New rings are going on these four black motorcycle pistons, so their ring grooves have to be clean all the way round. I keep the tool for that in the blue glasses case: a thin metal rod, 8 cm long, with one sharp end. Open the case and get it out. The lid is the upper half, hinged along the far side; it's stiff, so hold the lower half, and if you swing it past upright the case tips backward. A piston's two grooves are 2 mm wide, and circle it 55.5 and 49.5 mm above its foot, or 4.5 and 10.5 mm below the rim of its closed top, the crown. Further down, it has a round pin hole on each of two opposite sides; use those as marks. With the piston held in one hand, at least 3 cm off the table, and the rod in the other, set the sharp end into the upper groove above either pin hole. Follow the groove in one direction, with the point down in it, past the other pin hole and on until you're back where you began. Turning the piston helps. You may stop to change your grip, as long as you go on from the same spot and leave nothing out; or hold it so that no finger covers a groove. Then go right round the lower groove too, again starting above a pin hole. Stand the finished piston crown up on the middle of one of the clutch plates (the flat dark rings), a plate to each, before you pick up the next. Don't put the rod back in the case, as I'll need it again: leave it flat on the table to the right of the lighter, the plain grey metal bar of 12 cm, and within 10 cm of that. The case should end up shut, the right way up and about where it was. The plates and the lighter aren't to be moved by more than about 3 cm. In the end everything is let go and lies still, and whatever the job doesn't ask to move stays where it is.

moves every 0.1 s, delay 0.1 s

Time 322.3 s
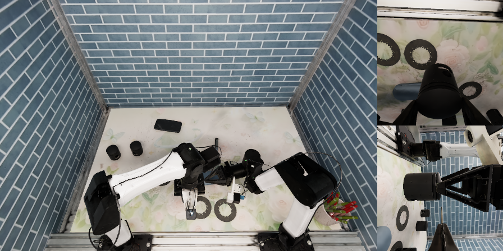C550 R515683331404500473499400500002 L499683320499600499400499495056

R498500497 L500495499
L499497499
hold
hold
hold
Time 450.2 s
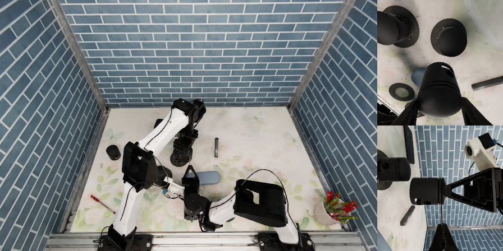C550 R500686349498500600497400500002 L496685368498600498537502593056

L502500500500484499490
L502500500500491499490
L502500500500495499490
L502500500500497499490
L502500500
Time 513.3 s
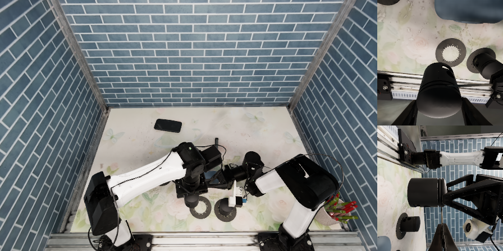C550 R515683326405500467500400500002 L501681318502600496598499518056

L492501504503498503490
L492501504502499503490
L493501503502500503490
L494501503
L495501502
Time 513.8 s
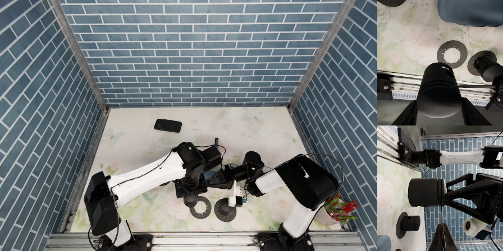C550 R515683327405500468500400500002 L500681318500600498598500520056

L498501501
hold
hold
hold
hold
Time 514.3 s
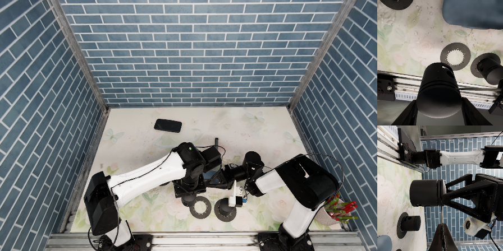C550 R515683327405500468499400501002 L499682319498600499598503520056

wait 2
R500500499 L502499500500494498490
R501501499501499501499 L501499500500488499490
R502500499 L501499500500477499490
R503500499501498501499 L501499499500468499490
R503499498 L502499499500462499490
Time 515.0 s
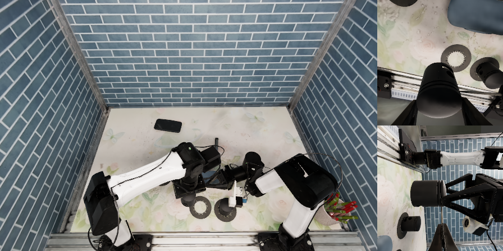C550 R516683326405500468500400500002 L498682319497600499595503531056

R503499498500497500499 L502499499500459499490
R503499497 L502498499500457499490
R503499498 L503498499500456498490
R503499498500497500499 L503498499500462498490
R502499499 L504498499500468498490
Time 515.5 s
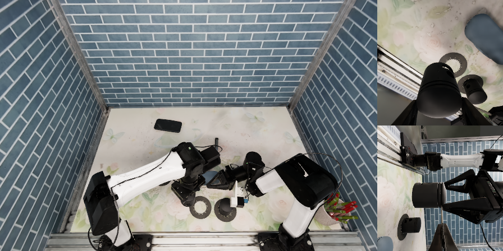C550 R517683326406500465500400500002 L498682319497600498570503571056

L504498499500478498490
L505498498500487498490
R499499502 L505498498500493498490
R499499503 L506498497499496497490
R499499503 L506498497499498497490
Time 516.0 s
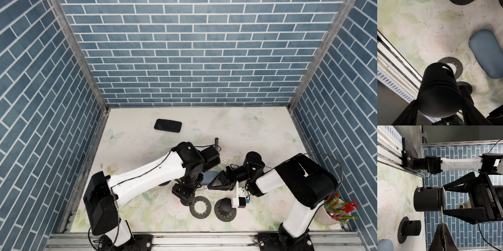C550 R517683324408500462500400500002 L497682320496600500553502585056

R498498504 L507498496499499497490
R498498504 L506498496499499497490
R498498504 L506498496499500497490
R499498504 L505498496
R499498503 L504498497
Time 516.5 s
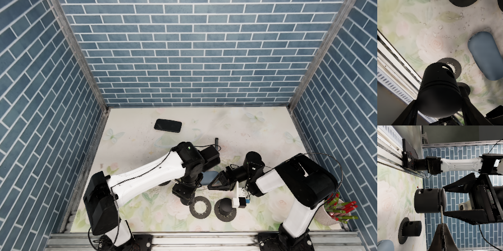C550 R517684324408500462500400500002 L497682320496600500551502586056

R499498503 L504498498
R499498503 L504498498
R499499503 L504499498
R499499503 L503499498
R499499503 L503499498
R499499503 L503499498
R499500503 L503500498
R499500502 L503500498
R499500502 L503500498
R499500502 L503500499
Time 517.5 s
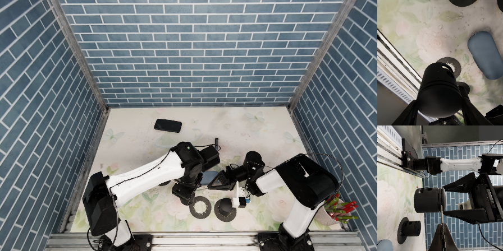C550 R517683324408500462500400500002 L497682320497600500551502586056

R499500502 L503500499
R499500502 L503500500
L503500500
L503500501
L503500501
R501501496 L498500504
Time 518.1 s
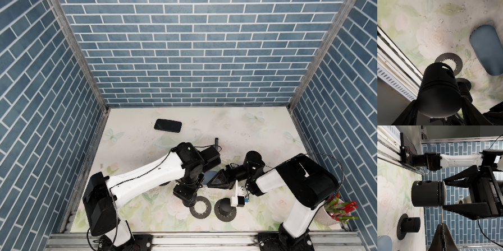C550 R517683327406500466500400499002 L501682318502600498552501585056

R503502492499496500499 L487501504501499506490
R503502491499495500499 L483501502500499508490
R503502492499496500499 L484501501500499508490
R503502492499496500499 L485502501500499508490
R503503493499496499499 L486502502501499507490
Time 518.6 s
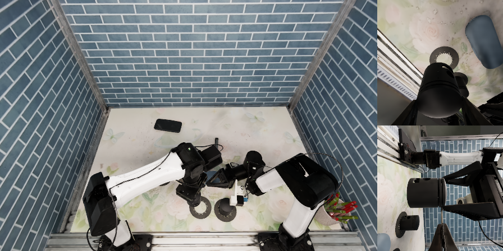C550 R516682327406500467501400499002 L502681318504600498553499585056

R503503494499497499499 L491502503501499505490
R502503495 L495502503
R501502497 L500502503
R501501498 L502502502
R501501499 L503502501
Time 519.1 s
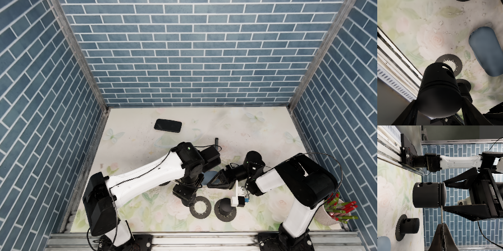C550 R517683326407500464501400498002 L498681319498600499552502585056

R500501499 L503502501
L504501501
L504501501
L504501501
L503501501
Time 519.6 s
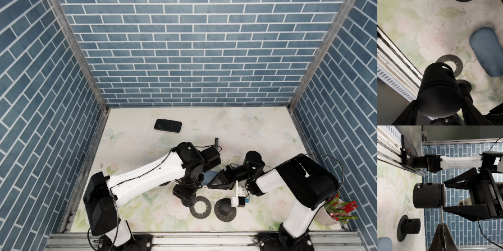C550 R517683325407500464500400500002 L498682318498600498552503585056

L503500501
R506500503 L503500501
R512500505 L502500501
R518499512500508500499 L502500505500502499490
R522499517500516500499 L500501509500504500490
R520498520500522500499 L496501514499508501490
R516496524501525501499 L494500518498512502490
